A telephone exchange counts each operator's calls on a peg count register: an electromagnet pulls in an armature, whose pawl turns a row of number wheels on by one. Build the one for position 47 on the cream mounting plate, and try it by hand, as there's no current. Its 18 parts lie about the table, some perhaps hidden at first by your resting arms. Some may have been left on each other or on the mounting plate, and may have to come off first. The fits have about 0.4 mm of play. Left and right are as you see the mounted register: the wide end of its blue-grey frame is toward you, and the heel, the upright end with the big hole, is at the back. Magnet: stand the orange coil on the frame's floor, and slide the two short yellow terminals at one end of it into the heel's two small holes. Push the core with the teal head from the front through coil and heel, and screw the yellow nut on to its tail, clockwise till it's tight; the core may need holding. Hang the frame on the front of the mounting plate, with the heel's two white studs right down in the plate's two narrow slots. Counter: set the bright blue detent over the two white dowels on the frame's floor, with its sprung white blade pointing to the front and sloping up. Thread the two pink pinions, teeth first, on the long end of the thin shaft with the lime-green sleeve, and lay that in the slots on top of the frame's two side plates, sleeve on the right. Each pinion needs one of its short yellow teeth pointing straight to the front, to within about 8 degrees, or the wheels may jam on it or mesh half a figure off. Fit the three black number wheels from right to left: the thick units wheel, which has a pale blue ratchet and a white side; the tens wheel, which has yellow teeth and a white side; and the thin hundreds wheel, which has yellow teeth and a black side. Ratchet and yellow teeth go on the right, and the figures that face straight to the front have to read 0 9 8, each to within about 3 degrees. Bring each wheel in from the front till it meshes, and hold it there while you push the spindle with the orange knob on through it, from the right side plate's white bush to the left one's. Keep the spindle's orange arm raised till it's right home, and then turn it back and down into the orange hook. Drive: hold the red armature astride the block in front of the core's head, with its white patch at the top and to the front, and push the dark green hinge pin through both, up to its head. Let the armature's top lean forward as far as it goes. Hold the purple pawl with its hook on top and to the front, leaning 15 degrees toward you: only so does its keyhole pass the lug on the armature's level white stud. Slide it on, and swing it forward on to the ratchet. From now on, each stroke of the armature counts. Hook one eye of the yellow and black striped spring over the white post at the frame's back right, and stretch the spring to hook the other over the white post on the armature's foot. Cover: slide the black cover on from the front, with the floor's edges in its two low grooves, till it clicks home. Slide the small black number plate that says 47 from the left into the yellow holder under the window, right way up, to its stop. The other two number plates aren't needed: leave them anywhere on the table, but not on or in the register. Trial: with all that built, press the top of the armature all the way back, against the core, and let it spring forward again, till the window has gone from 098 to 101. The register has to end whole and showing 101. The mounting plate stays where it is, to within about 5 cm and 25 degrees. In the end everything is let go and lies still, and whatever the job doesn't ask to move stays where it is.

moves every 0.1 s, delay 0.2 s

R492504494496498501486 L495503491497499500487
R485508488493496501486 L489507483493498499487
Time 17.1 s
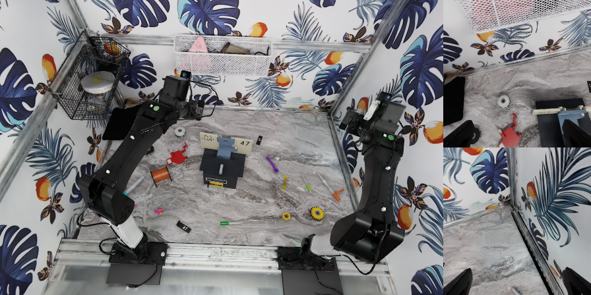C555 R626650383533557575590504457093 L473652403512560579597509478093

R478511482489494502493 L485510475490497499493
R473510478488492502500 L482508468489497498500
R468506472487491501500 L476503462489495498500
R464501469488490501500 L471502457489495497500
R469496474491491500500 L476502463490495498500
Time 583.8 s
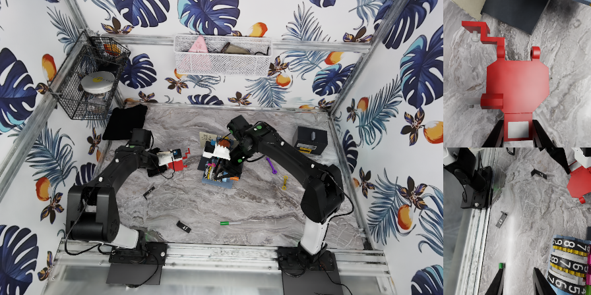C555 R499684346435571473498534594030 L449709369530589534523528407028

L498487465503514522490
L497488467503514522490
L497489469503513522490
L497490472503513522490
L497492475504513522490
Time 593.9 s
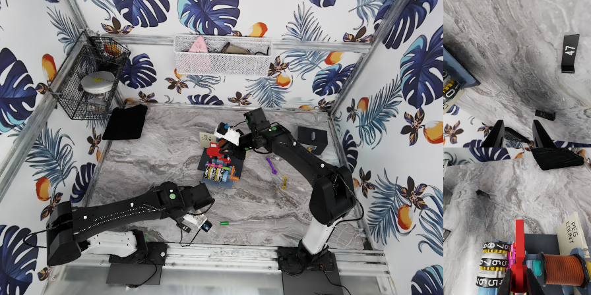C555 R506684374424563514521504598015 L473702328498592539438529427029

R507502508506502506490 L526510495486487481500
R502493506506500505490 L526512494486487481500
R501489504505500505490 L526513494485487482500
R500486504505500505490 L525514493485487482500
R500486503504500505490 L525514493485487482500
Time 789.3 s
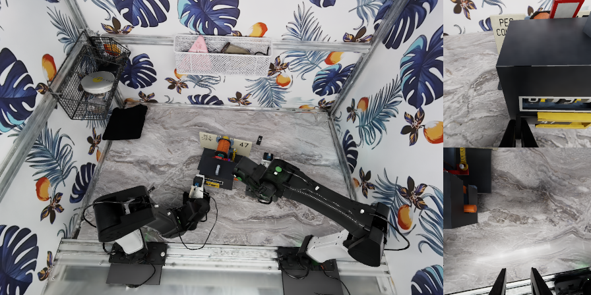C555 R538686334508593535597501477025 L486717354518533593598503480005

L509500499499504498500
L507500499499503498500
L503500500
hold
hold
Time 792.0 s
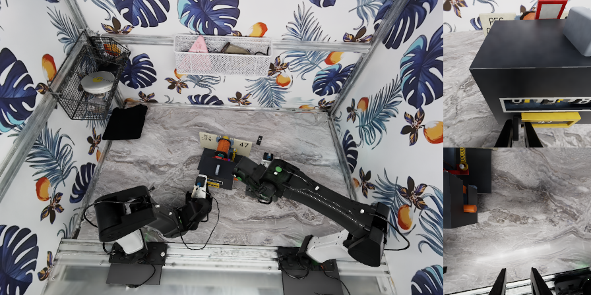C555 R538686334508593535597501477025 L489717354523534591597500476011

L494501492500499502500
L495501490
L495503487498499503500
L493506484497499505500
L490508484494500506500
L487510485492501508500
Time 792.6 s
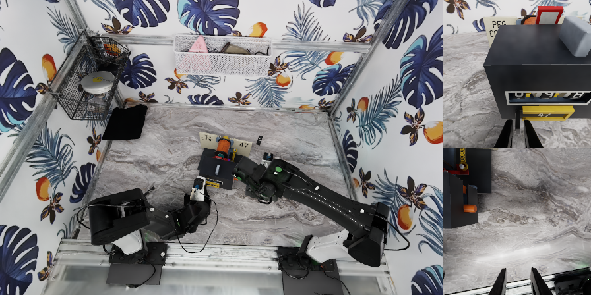C555 R538686334508593535597501477025 L488715350523533592597499476011

L482510491490501509500
L481512494488502509500
L481513495486503509500
R499500500500500501500 L480514496485503509500
R488500510500500501474 L482513496485503509500
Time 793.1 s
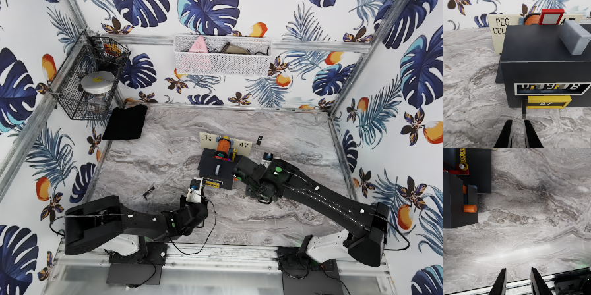C555 R538686334508593535597501477025 L484712348522539589597499476011

R477500520500500501474 L485512496485503508500
R473500523500500501492 L490510496487504507500
R469501526 L492506497488504505500
R468500526 L491504497488504505500
R473499523 L493503498489503505500
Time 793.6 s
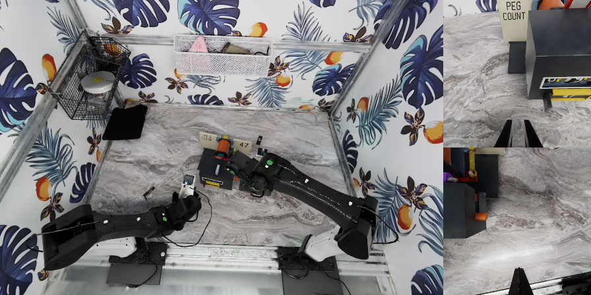C555 R532686340508593535597501476000 L477713348520551584597501476011

R472500524500499500500 L492501498489504505500
R471501524 L490501498488504505500
R475501521499499499500 L491501498490504504500
R475503522498499497500 L491500498489504504500
R475503523498499496500 L490500498488504504500
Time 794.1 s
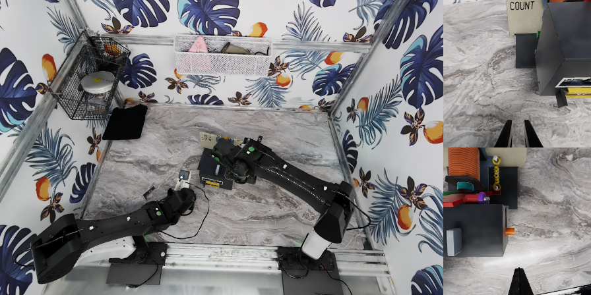C555 R520685351507593536597503475000 L472712349518559579597500477011

R479503520498499497500 L492499498489504504500
R479505520498499497500 L492497498490504503500
R482505518498500497500 L492498498490504503500
R478503520 L491497500490503503500
R486505513 L495498499492504502500
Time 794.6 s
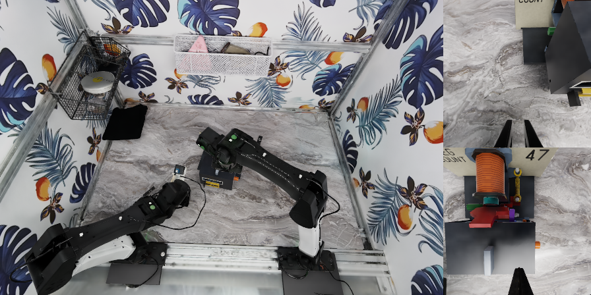C555 R510685361507593536597502475000 L467710350517566573597500478011

R490508508498499497500 L500499498494504502500
R492510506498499497500 L502500497496504501500
R490510507499499498500 L503498499498503501500
R490511507 L504497500
R493510505 L503496501
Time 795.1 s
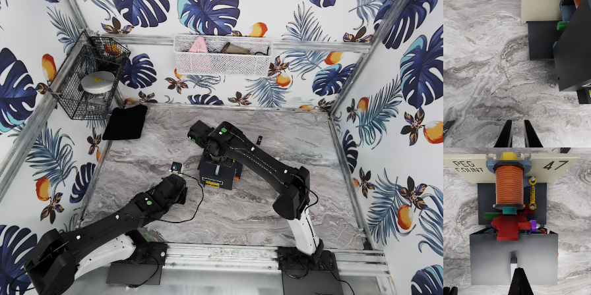C555 R504686366507593536597503475000 L465710350516570570597501477011

R493509504 L503496501
R494510502499499499500 L503496501
R493511502 L503496501
R492513503 L503496501
R492513503 L503498501
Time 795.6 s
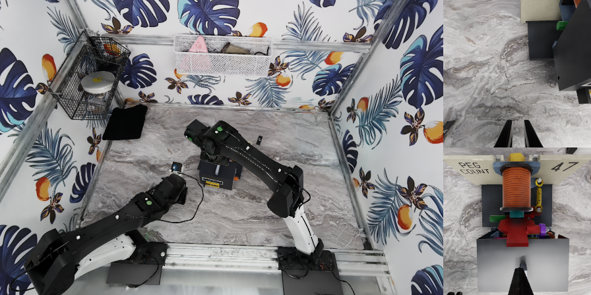C555 R502687367507593536597502475000 L465710350516570570597501477011

R493511503
R495508502 L500502499
R495506501
R495505501
R496505501
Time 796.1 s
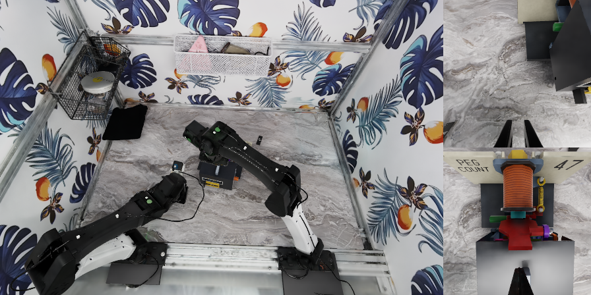C555 R501689368508593536597502475000 L466709350517571569597501475011

R497505500
R498502500
hold
hold
hold
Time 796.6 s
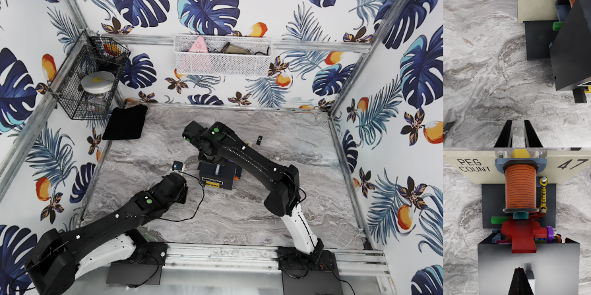C555 R500690369508593536597502475000 L466709350517571569597501475011

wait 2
R499505501
R497509503
R499514504
R502518504499499499500
R505515505
R506506508499499499500
R505497511
R506496513
R506497515
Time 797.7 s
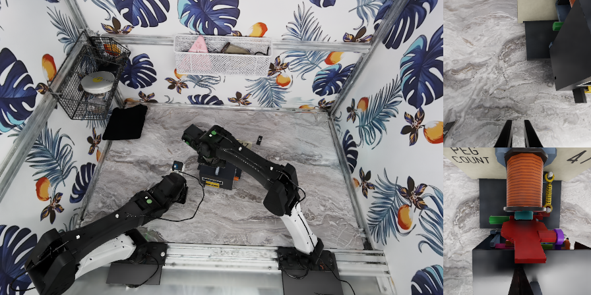C555 R499695369508594535597500477000 L466709350517571569597501475011

R507500513
R508501513
R509501513
R509502514
R509502514
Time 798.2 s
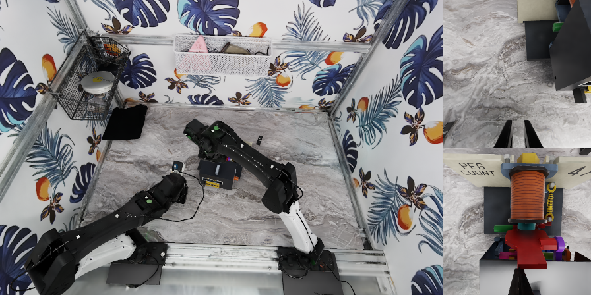C555 R500693373506593535597502477000 L466709350517571569597501475011

R509503512
R509503513
R509503513500502498500
R509503513
R509504510
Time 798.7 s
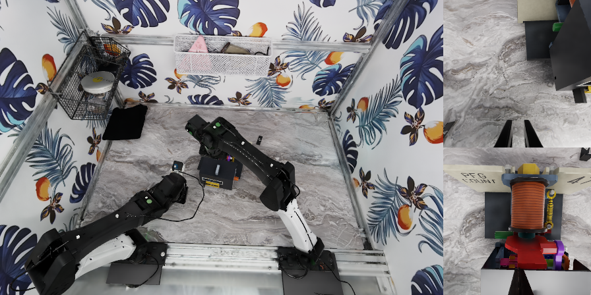C555 R500693377506593535597502478000 L466709350517571569597501475011

R508504507
R508504505
R507504505
R507504505
R507503505
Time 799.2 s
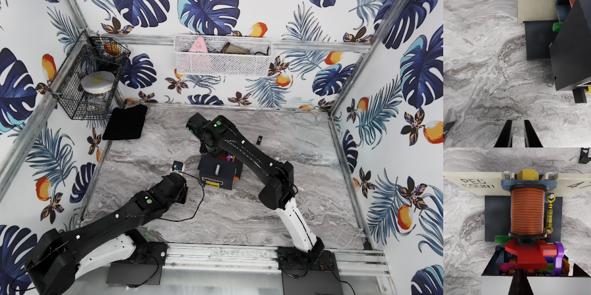C555 R500693378506593535597502477000 L466709350517571569597501475011

R506504505
R506503504
R504502504
R502499503
R502498503
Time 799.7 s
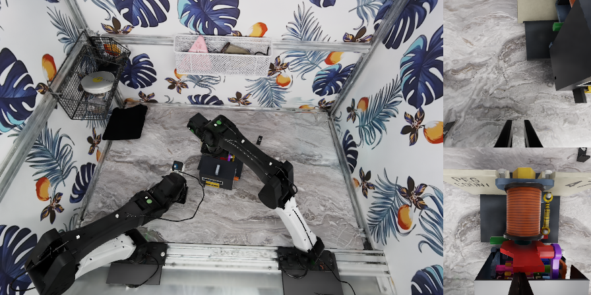C555 R502694378508594533597500477000 L466709350517571569597501475011

R502498503
R502498503
R501497503
R500496503
R500495503
R500495503
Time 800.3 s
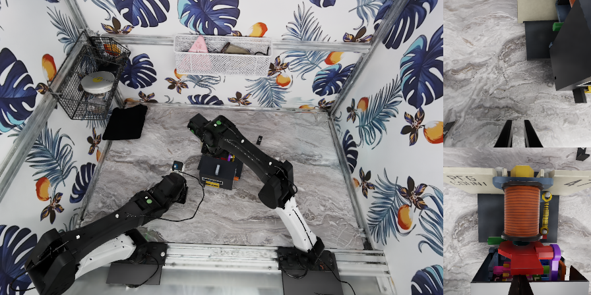C555 R502695378509594532597499477000 L466709350517571569597501475011

R500495503
R500495505
R500495506
R500495506
R500495506
R500496506
R500497506
R500497506
R500497506
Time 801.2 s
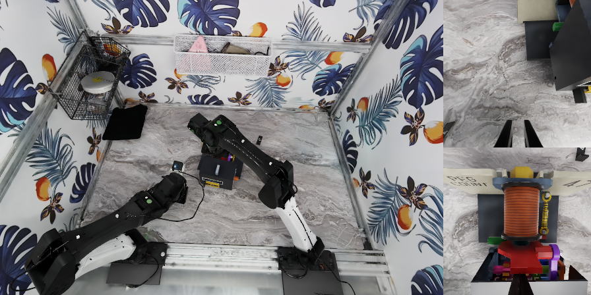C555 R502695378509594533597499477000 L466709350517571569597501475011

R500497506
R500498506
R500498505
R500498505
R500498505
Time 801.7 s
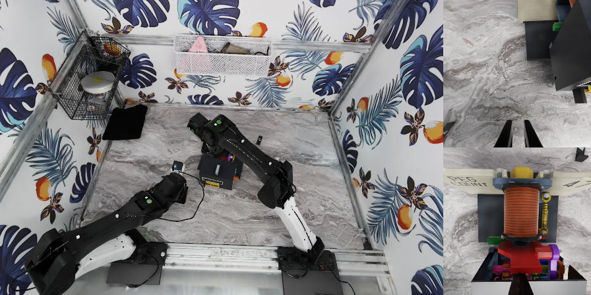C555 R502694378509594532597499477000 L466709350517570569597501475011

R499498505
R500498505
R500498505
R500498505
R500498505
R500498505
R497498499502501502500
R494498494503502502500
R493499488503502502500
R493499482502502502500
R493499483
R493498478
R492498474
R492497472
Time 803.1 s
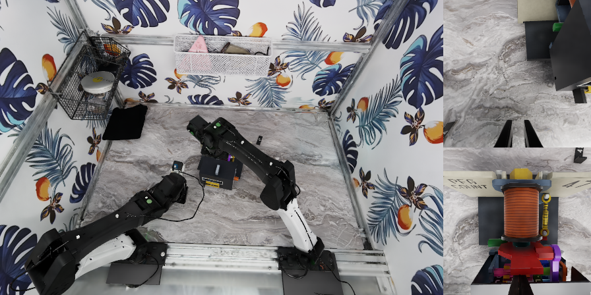C555 R502695378510593536597500475000 L466709350517570569597501475011

R492497472496498501500
R493497470495498501500
R493497468495498501500
R493498465494497501500
R492498462493497501500
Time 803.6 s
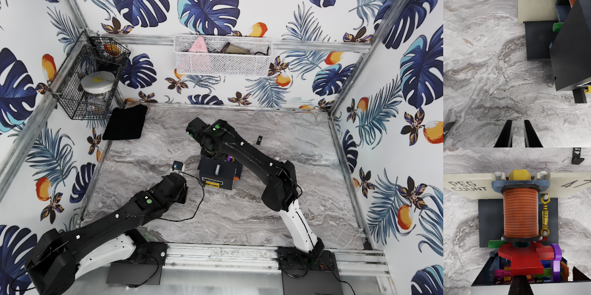C555 R502695378511591539596500473000 L466709350517570569597501475011

R493498463493497501500
R493498463492497501500
R494498464492496501500
R495498465491496501500
R495498466491496501500
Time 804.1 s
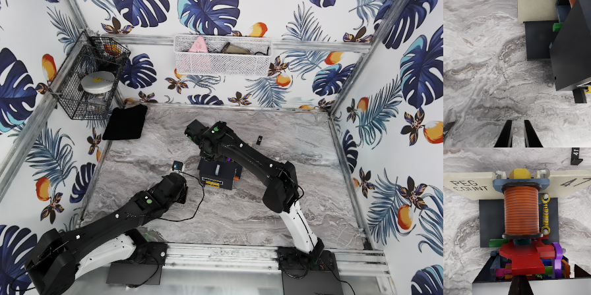C555 R502695377511591541596501472000 L466709350517570569597501475011

R495498466491496501500
R495499469491497501500
R498501476492498501500
R500504485493499500500
R501506492495500500500
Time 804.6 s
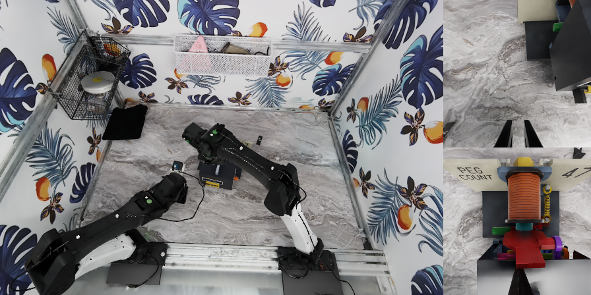C555 R499693370508592539597502475000 L466709350517570569597501475011

R500505496497500500500
R500504498
R500502500
hold
R499499502
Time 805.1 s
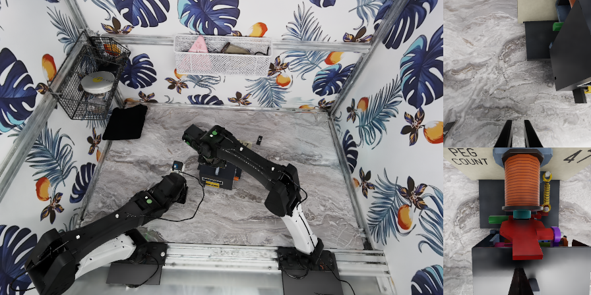C555 R500695368509594534597500475000 L466709350517570569597501475011

R499499502
R499499502
R499499502
R499499502
R499499502
R499499502
R499499502
R501499506500499500500
R503498510
R504499513
R505502514
R506506513498499497500
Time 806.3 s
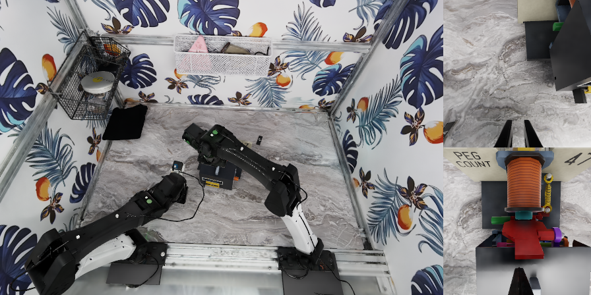C555 R500692370506593536597503475000 L466709350517570569597501475011

R505511512497498496500
R504515511496498495500
R505517510496498495500
R505515510496498495500
R505515509496498496500
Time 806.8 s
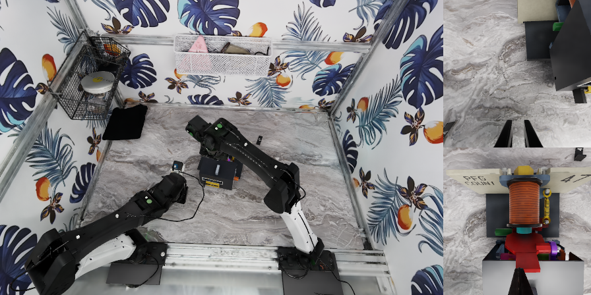C555 R501690375505592538597505475000 L466709350517570569597501475011

R503514508496498496500
R503515507496499496500
R502515507496499496500
R503516506496499497500
R504516504496499496500
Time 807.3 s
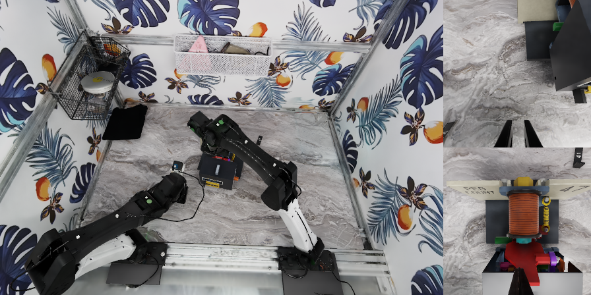C555 R502690379506592538597504475000 L466709350517570569597501475011

R503516502496499496500
R501516500496498497500
R501516500496498497500
R501516500496498497500
R502516499495499496500
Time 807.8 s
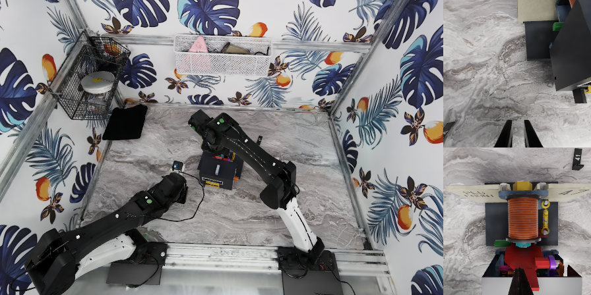C555 R502690380506592538597504475000 L466709350517570569597501475011

R502516499496499497500
R501513500497499498500
R500505500
R499498501
R499497501
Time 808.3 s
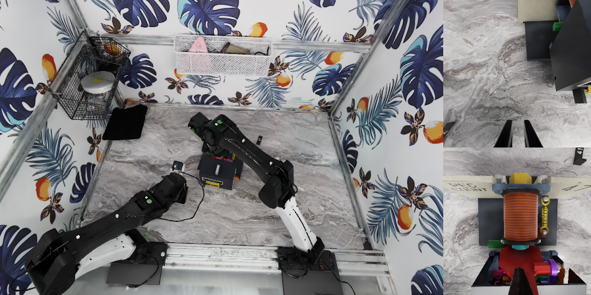C555 R503695379509594534597499476000 L466709350517570569597501475011

R499496501
R499497501
R500497500
R500497500
R500497500
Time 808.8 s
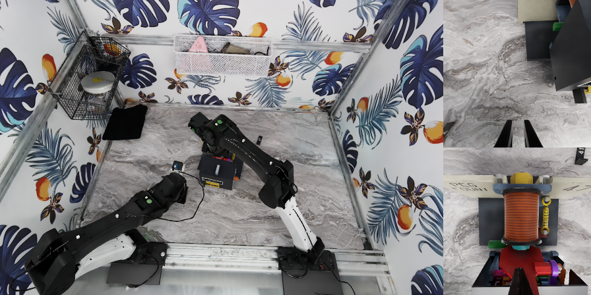C555 R503694379508594534597500476000 L466709350517570569597501475011

R500497500
R500497500
R500497500
R501493496499501499500
R503489492499501498500
R501489492499501499500
R501497492498502497500
R496500486498502498500
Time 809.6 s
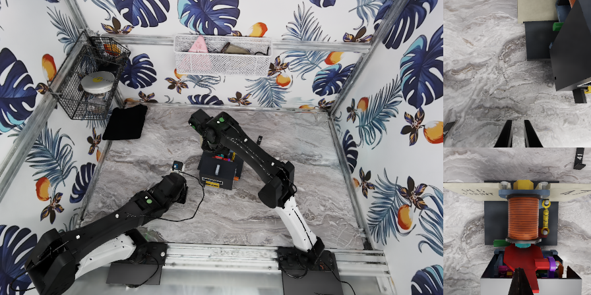C555 R503689379506593536597503476000 L466709350517570569597501475011

R492502481499502499500
R492507471498501498500
R493503469
R494491478503501502500
R495488488504501504500
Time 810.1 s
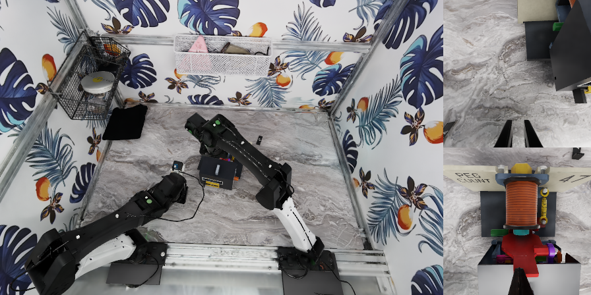C555 R501692372510594531597497476000 L466709350517570569597501475011

R497494493504501503500
R499502495503501501500
R499506496
R497504498503501501500
R498501499503501502500
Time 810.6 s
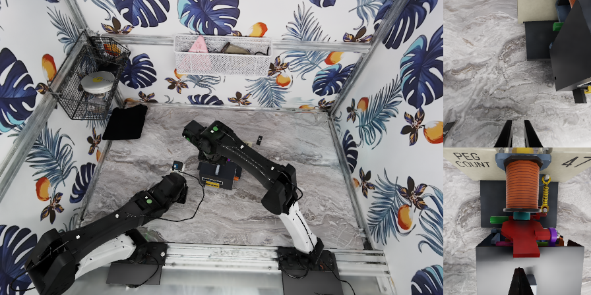C555 R500693369509594532597499477000 L466709350517570569597501475011

R498497500503501502500
R500497499503501501500
R500498498503501501500
R502500497
R502498498
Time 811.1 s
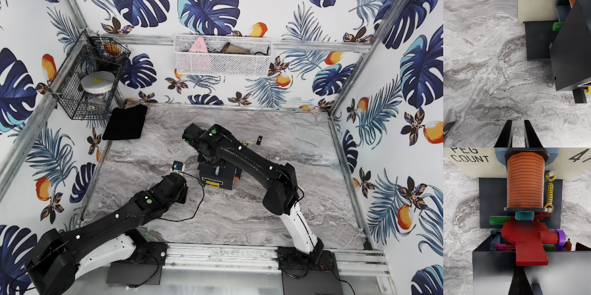C555 R499696369508594533597500477000 L466709350517570569597501475011

R500494499
R500494499
R501494498
R501494498
R501494498
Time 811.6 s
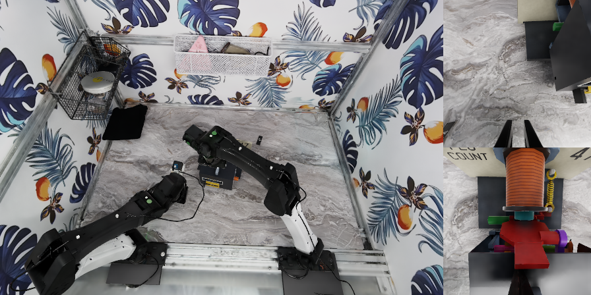C555 R499697369508594533597500476000 L466709350517570569597501475011

R501495498
R501495499
R501497499
hold
hold
hold
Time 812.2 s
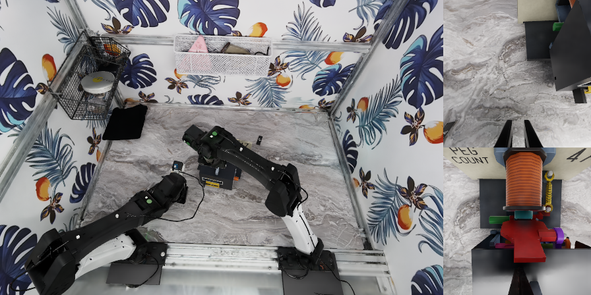C555 R500695368508593535597501476000 L466709350517570569597501475011

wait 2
R501501503
R503501507
R503501510
R504501512
R504501514499499499500
R504501516
R503502516
R504509514498499497500
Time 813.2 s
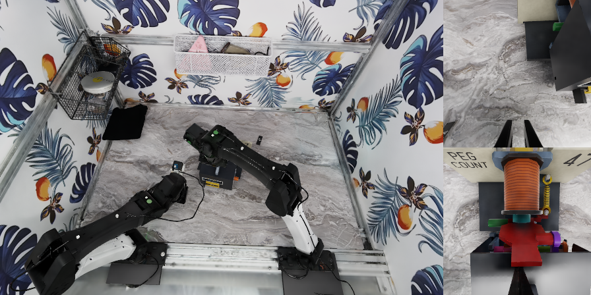C555 R500693371507593536597503475000 L466709350517570569597501475011

R504514513497499496500
R504516514496499496500
R504515514496498496500
R504514514496498497500
R503514511496498497500
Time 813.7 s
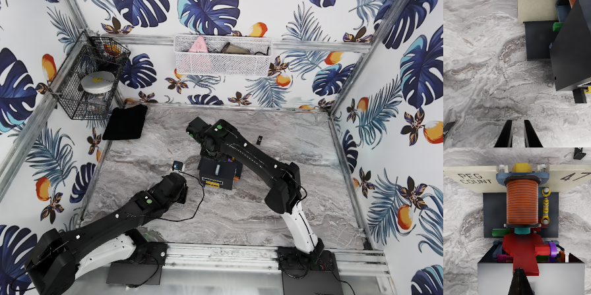C555 R502692375506593537597504475000 L466709350517570569597501475011

R502514510496499497500
R501515511496499497500
R501515510496499497500
R502516507496499497500
R502516505496499497500
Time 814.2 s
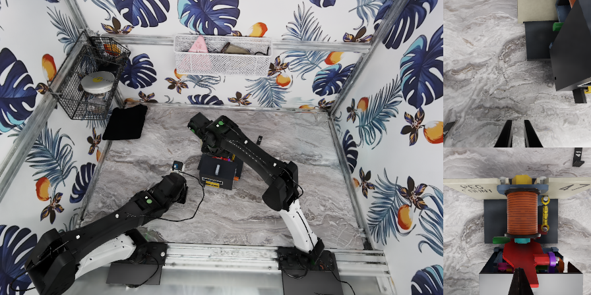C555 R502691378507592538597504475000 L466709350517570569597501475011

R501516504496498498500
R501516503496498498500
R501516503496499498500
R501516502496499498500
R499514501496499498500
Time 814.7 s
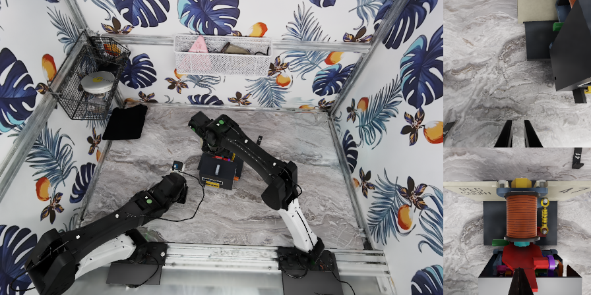C555 R503691379507592537597502475000 L466709350517570569597501475011

R498507500
R498501500
R499495500
R500493500
R500493500
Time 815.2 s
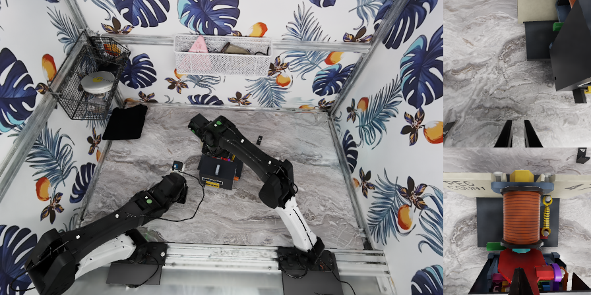C555 R503697379509594533597499476000 L466709350517570569597501475011

R500494500
R500495500
R500496500
R501498500
hold
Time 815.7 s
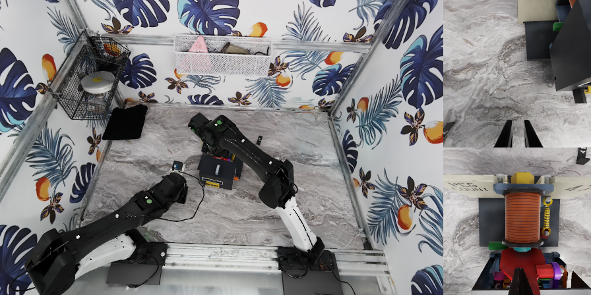C555 R503695380508594534597500476000 L466709350517570569597501475011

hold
R502494496500501499500
R503490491499501498500
R501486492
R499487494500502500500
R495495487500502499500
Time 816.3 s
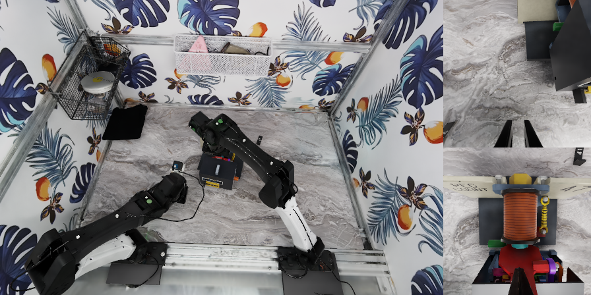C555 R503690379508593535597501476000 L466709350517570569597501475011

R492504480499502498500
R489508472
R489505469500500499500
R493501478
R495496489504501503500
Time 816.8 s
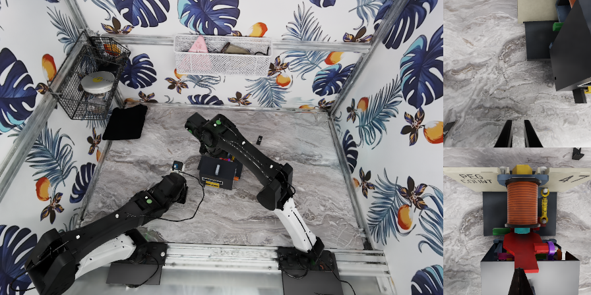C555 R500692371510594532597498476000 L466709350517570569597501475011

R496497499505501504500
R497503502504501502500
R498507502503501501500
R498507502503501501500
R500505503503501501500
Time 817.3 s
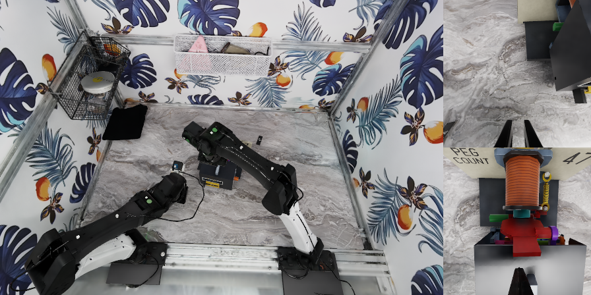C555 R500694368509594532597499476000 L466709350517570569597501475011

R501502503504501502500
R503497505504501502500
R505495506504501501500
R505495507503501501500
R506496507
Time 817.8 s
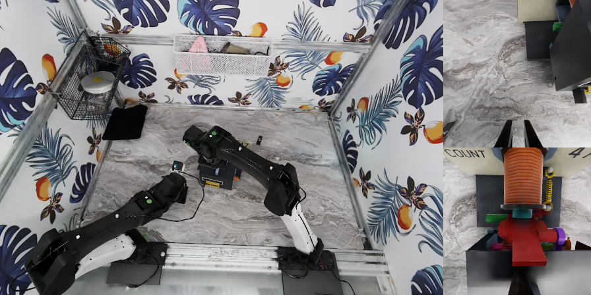C555 R500697368508594532597500476000 L466709350517570569597501475011

R506495508
R505495508
R503495507
R502495508
R501495507
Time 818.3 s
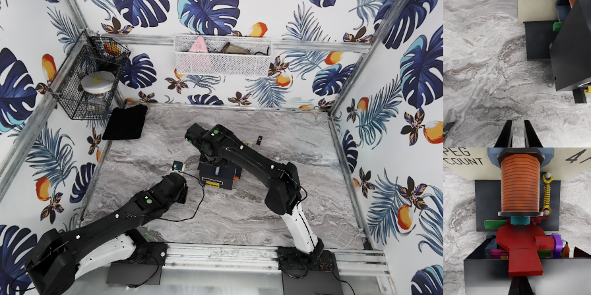C555 R501697370508594533597500475000 L466709350517570569597501475011

R501495506
R501497504
R501497503
R501497504
R501497504
R501497503
R501498503
